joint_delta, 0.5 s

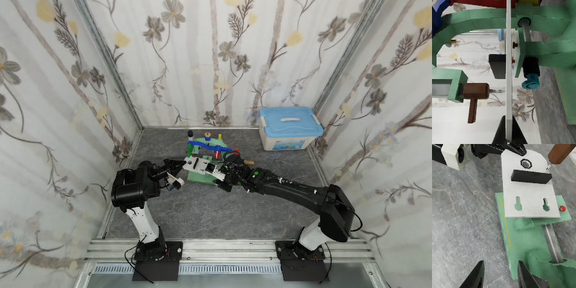R joints 53 92 67 -19 -4 -21, 265 56 165, 38 60 -70, 92 -34 20, 34. L joints 13 109 32 77 75 91, 363 222 143, 47 -88 -1, 0 2 -100, 4. Camera -126 60 897, 63 0 -78, 0 -100 0

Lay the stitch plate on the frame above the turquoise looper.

R500500500500500500499 L469510498514408490496
